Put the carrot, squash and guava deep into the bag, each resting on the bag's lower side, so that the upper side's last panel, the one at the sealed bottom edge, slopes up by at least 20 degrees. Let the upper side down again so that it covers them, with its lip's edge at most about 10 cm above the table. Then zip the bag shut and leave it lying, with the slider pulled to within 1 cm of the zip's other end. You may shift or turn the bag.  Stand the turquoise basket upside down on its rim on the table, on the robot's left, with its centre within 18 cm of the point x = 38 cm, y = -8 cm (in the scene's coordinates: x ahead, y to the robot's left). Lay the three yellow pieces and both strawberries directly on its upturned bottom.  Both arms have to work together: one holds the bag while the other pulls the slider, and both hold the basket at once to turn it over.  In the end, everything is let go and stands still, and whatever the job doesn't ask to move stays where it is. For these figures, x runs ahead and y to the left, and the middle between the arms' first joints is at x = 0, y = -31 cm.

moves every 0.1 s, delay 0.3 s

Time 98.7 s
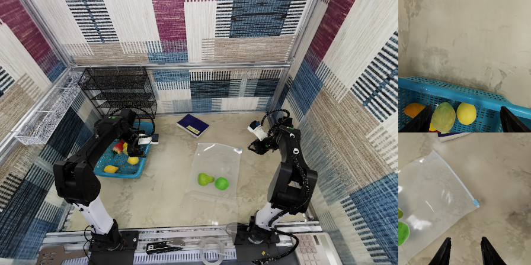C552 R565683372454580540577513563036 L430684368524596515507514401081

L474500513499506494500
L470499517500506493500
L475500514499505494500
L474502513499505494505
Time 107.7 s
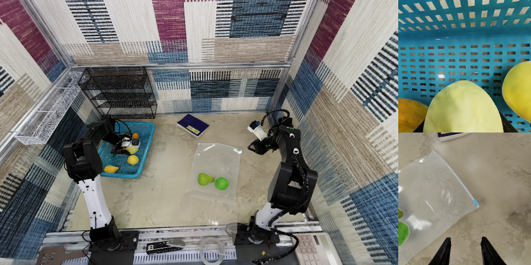C552 R565683372454580540577513563036 L400711386535593512492516402058

L490414492503479499500
L490418490505478500500
L489426476503477500500
L488430467503477500500
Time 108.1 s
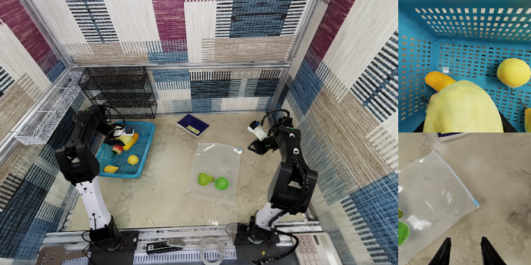C552 R565683372454580540577513563036 L397690387533592519505519402058

L489452457500478499500
L490473454498480499500
L492493453496482499500
L491502460498484501500
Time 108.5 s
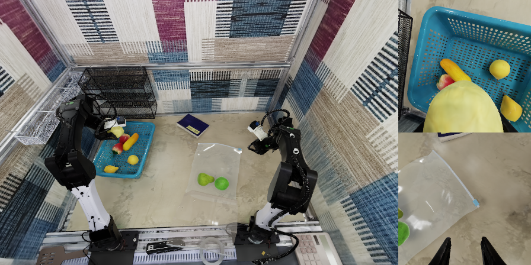C552 R565683372454580540577513563036 L395671381529592527524520405058

L490505465502484502500
L489504467505484503500
L489502468507484503500
L488501470508485504500
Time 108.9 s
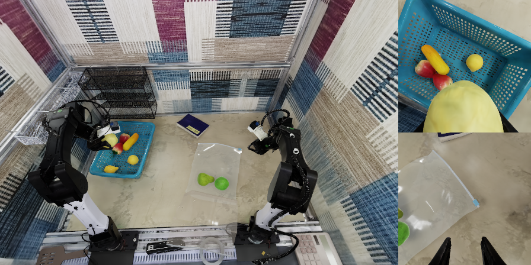C552 R565683372454580540577513563036 L394671361527594522542510410058

L489503470508485504500
L489505470507485504500
L489506469506485503500
L488507469506485503500
